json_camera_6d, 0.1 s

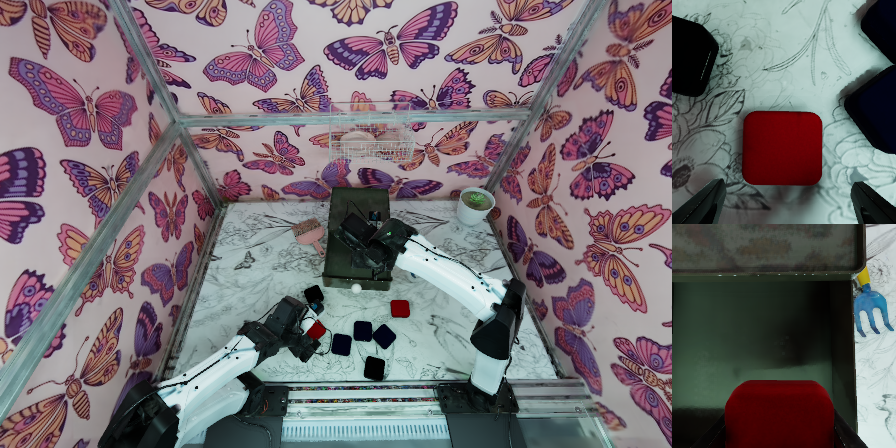R 97 96 780, 5 19 98, 100 5 -7, 60. L -86 332 836, 38 31 87, 68 55 -49, 84. Camera 898, -2 -63 -78
{"right": {"position": [0.097, 0.096, 0.780], "rotation": [0.065, -0.981, 0.184, 0.996, 0.054, -0.066], "gripper": 0.060}, "left": {"position": [-0.086, 0.332, 0.836], "rotation": [0.628, -0.778, 0.001, 0.678, 0.547, -0.491], "gripper": 0.084}}

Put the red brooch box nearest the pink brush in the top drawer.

{"right": {"position": [0.093, 0.090, 0.777], "rotation": [0.072, -0.986, 0.151, 0.996, 0.062, -0.070], "gripper": 0.019}, "left": {"position": [-0.070, 0.297, 0.829], "rotation": [0.585, -0.801, -0.123, 0.677, 0.567, -0.470], "gripper": 0.084}}
